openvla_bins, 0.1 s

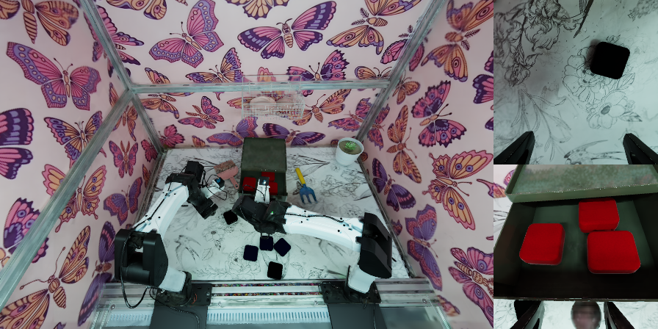R 50 136 797, 1 -23 97, 100 10 1, 56. L -165 172 848, 20 48 86, 65 59 -48, 81. Camera 898, -2 -63 -78

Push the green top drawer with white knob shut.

129 119 134 137 128 129 153 128 128 128 128 128 128 223
